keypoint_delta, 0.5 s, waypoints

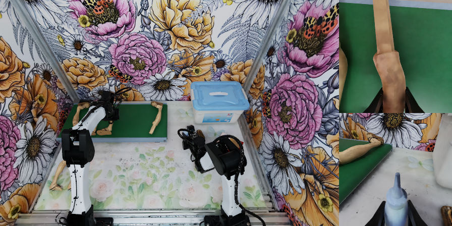R 94 845 558, -32 24 92, 94 1 33, 29. L -357 822 663, -15 88 45, 98 9 15, 29. Camera 901, 0 76 65, 100 0 0

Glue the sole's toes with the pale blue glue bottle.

R497518508503494502494492499 L497515506465496500523501508
